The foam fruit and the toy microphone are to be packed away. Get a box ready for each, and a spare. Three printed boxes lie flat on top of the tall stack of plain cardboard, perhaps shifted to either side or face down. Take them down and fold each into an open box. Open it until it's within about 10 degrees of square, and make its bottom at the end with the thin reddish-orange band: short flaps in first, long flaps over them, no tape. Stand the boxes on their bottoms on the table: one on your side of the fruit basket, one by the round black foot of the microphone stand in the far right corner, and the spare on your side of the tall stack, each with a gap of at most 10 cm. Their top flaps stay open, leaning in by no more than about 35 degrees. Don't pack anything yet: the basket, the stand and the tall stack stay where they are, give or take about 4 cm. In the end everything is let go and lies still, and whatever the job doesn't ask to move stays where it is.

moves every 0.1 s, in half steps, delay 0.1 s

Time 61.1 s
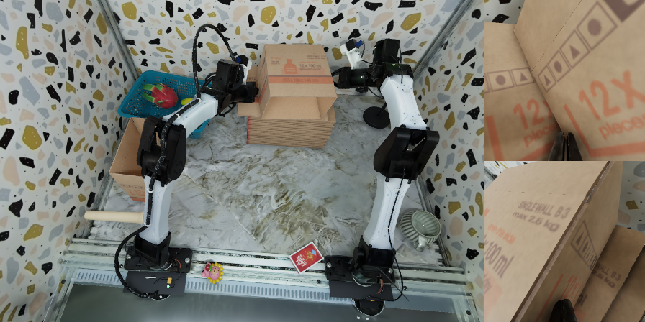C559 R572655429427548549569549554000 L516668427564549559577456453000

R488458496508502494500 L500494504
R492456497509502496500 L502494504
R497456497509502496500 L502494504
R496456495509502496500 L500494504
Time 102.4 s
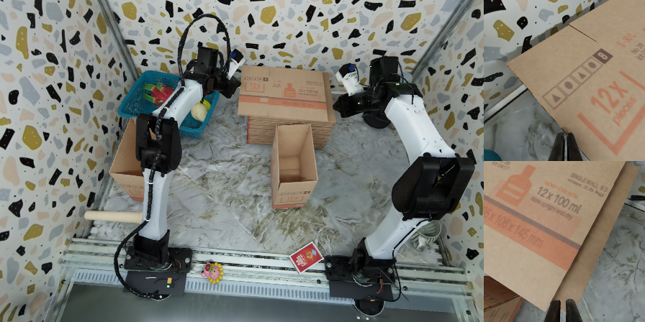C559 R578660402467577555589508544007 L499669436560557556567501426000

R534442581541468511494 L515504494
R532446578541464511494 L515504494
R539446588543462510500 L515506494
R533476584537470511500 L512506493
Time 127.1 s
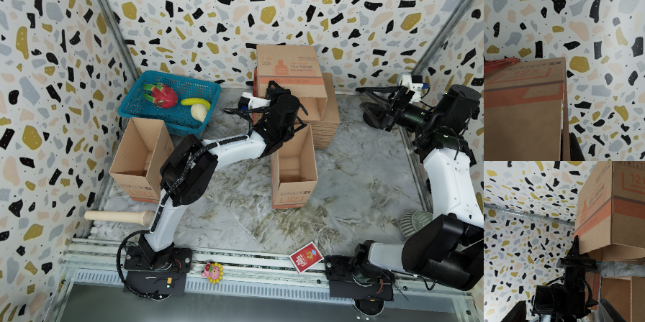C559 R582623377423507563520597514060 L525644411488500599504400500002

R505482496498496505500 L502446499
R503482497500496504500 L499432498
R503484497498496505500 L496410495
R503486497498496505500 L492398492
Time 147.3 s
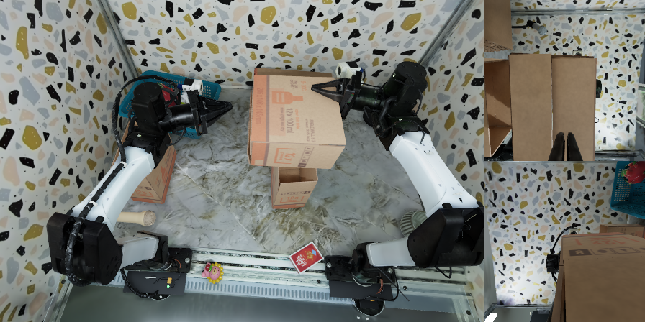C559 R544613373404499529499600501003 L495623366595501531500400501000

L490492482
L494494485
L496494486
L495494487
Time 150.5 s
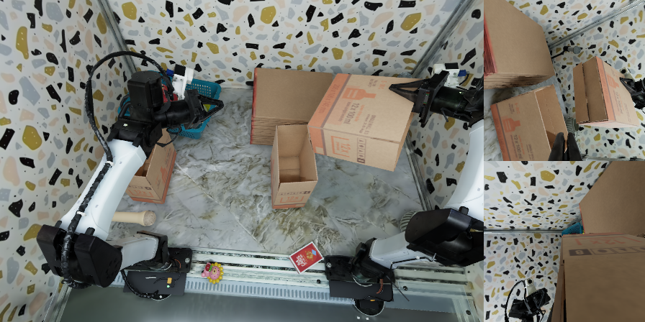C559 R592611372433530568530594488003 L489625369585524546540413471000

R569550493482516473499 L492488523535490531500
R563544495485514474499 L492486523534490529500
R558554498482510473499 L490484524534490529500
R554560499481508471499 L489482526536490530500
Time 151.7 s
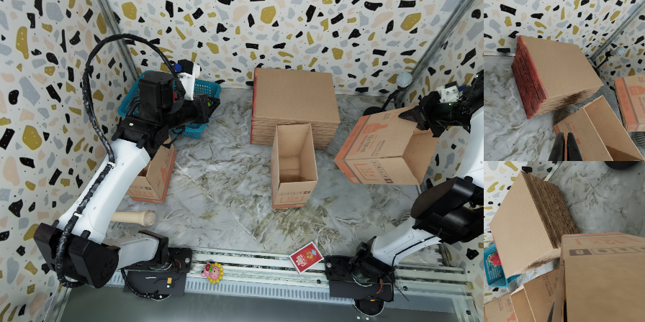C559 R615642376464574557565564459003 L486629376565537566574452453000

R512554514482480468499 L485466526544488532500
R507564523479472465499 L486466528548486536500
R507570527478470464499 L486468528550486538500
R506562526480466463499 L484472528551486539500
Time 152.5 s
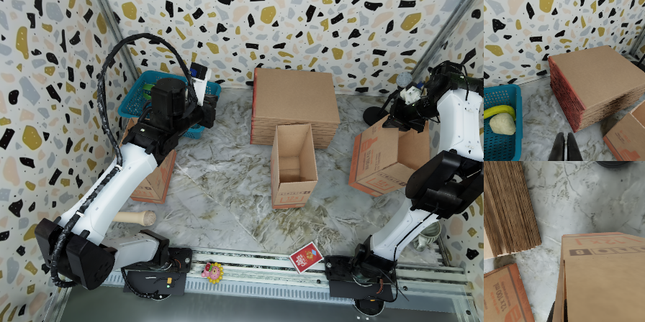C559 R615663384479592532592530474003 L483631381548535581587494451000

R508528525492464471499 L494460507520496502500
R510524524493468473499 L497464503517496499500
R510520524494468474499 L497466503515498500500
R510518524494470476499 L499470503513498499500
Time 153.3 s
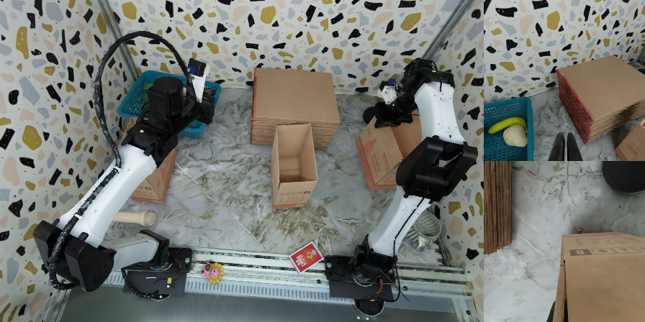C559 R615672391493597522600506504003 L482626383545528585588500453000

R509516511499488492499
R506516504498494496499
R504514500
R503520497
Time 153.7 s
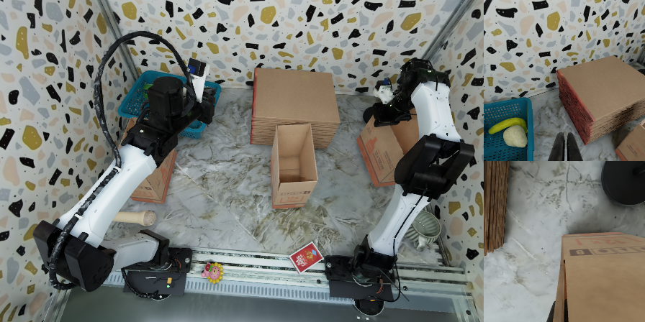C559 R616674393496597523599501511003 L482626383545528585588500453000

R501522493
R501526493
R501524493
R502512495
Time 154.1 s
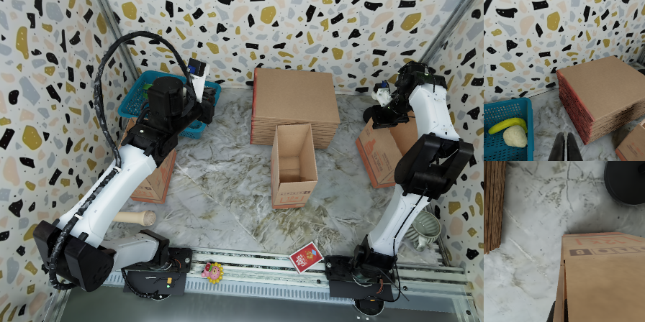C559 R616677394496597522599501512003 L482626383545528585588500453000

R502504495
R501504491
R501504491
R502504488
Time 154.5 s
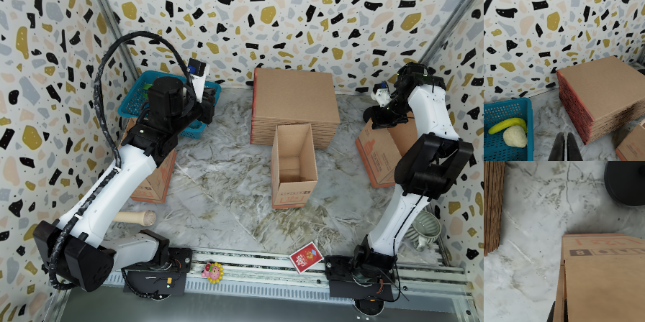C559 R616678394496597523599501512003 L482626382545528585588500453000

R501504491
R501504491
R501504491
R501504491
R501504491
R501504491
R501504491
R500504494
R500504494
R500502494
R500502494
R498502494
R498502494
R498502494
R500502494
R498502494
R498502496
R498502496
R498502496498500501529
R498502496498500501529
R499500503502500499519
R505488522512500497500
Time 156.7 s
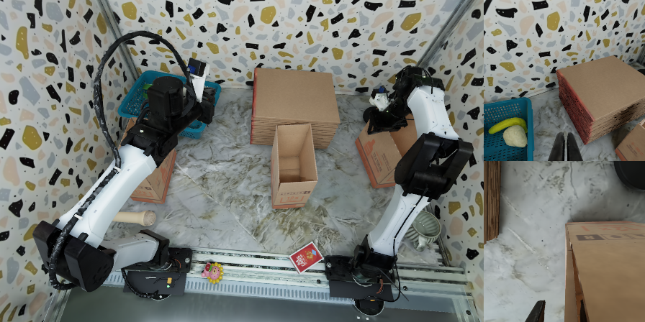C559 R615680390495599516599503512030 L482626382545528585588500453000

R506486526514500496500
R506486526512500497500
R505462513519500499500
R504440498526500500500
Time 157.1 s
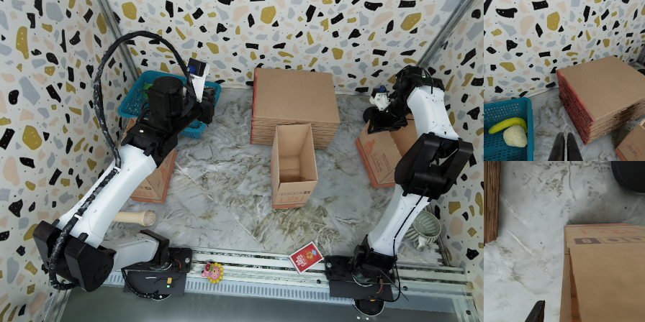C559 R615680391496598518599502512030 L482626382545528585588500453000

R502414488533500501500
R501396482538500504500
R502384488547500504500
R497390493550498505500
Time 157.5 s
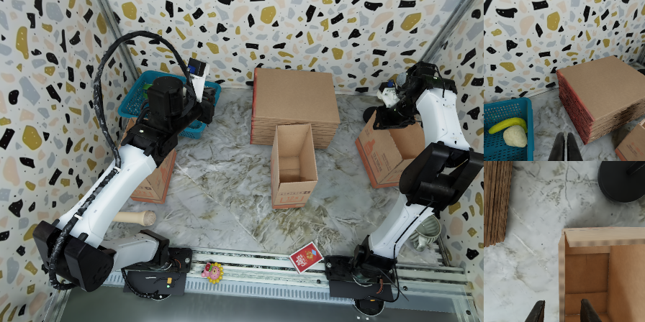C559 R616671389497596528599500511030 L482626382545528585588500453000

R485398495549498508500
R474398500551496507500
R452412500544496508512
R434424497540498507512
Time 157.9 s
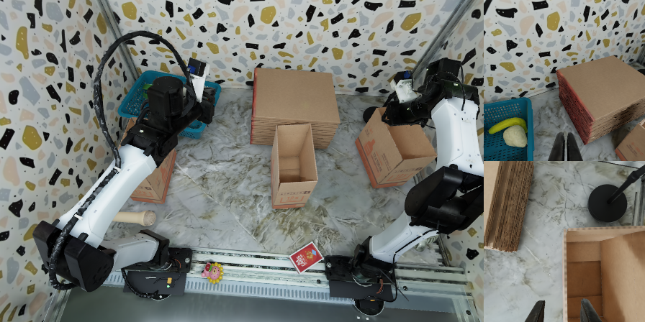C559 R615655386496586551599498511033 L482626382545528585588500453000

R428436500534500508506
R418440502531498507510
R423440502531502507510
R433442500530504505505
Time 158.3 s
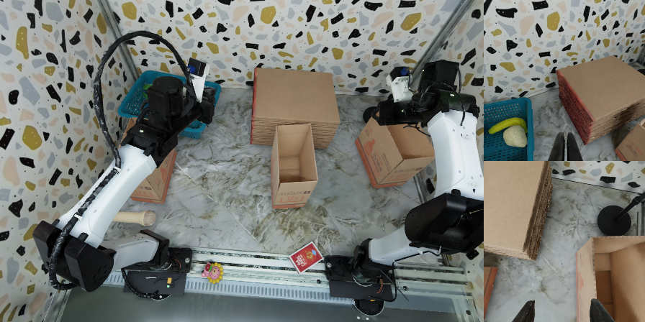C559 R603647383493578562599499514048 L482626382545528585588500453000

R456452503526506504500
R467456505523506503509
R473462507520508502509
R470466506519506503505
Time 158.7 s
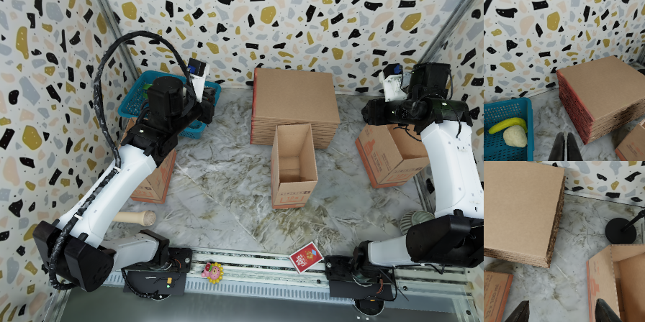C559 R595642381492573568599499514057 L482626382545528585588500453000

R472464505519504503500
R481464506519506503500
R483466507519504503500
R483470507516504502500
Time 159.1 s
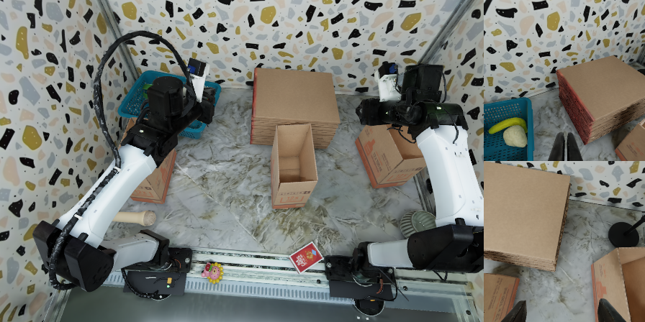C559 R591640381492570570599498513059 L482626382545528585588500453000

R483470507516504502500
R481468506516504502500
R485470506516504502500
R490472508514504503500
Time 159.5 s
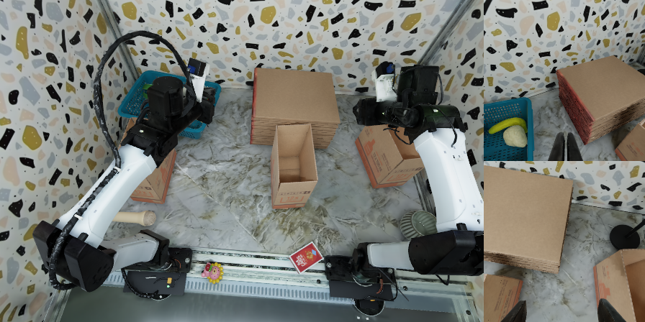C559 R589638380492569572599498513059 L482626382545528585588500453000

R495474509514504503500
R498478510512502502500
R498478510512502502500
R497478508512502502500
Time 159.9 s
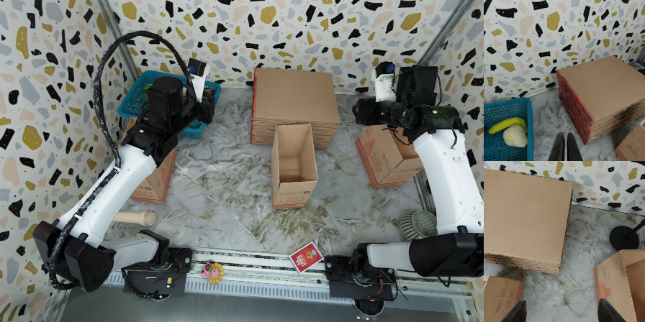C559 R588638380493568573599498512059 L482626382545528585588500453000

R495478509512502502500
R497480508510500502500
R498486505507500501500
R500492504
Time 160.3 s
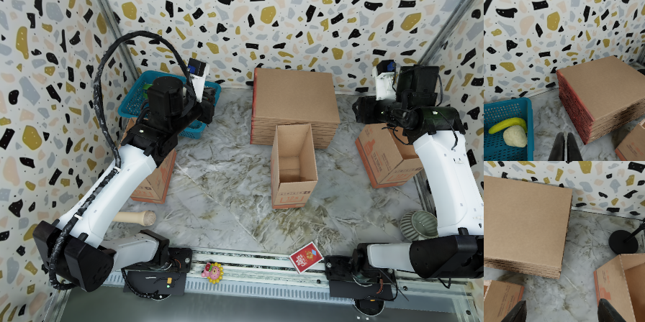C559 R587636381493565576599498511059 L482626382545528585588500453000

hold
hold
hold
hold
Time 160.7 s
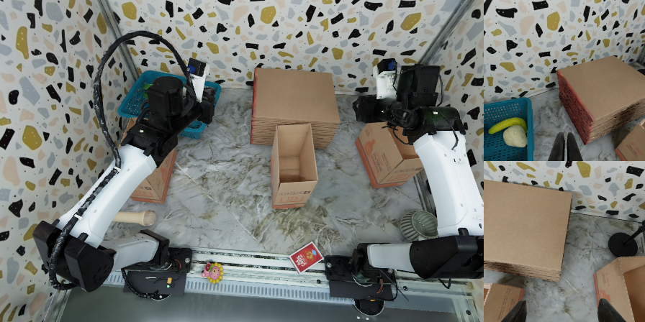C559 R587635381493564576599498511059 L482626382545528585588500453000

hold
hold
hold
hold
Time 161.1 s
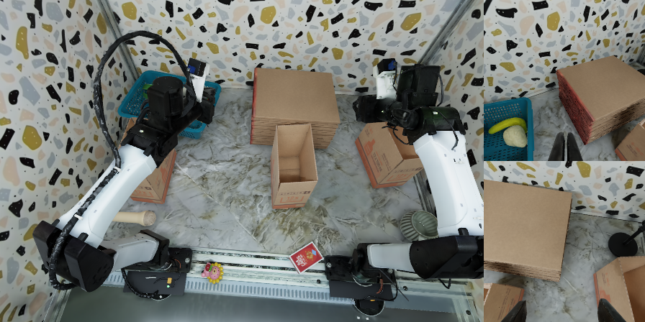C559 R587635381493564576599498511059 L482626382545528585588500453000

hold
hold
hold
hold
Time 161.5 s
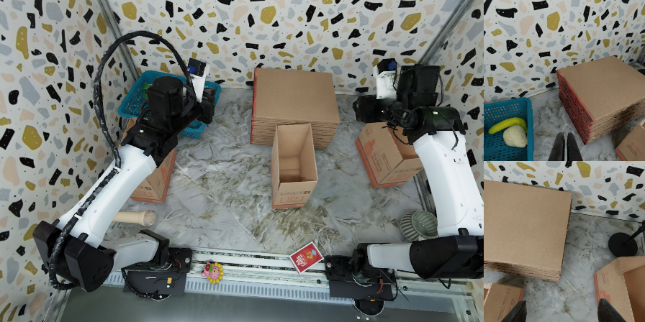C559 R587635381493564576599498511059 L482626382545528585588500453000

hold
hold
hold
hold
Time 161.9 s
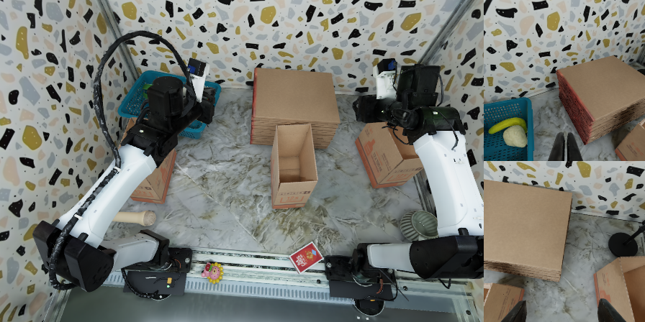C559 R587635381493564576599498511059 L482626382545528585588500453000

done
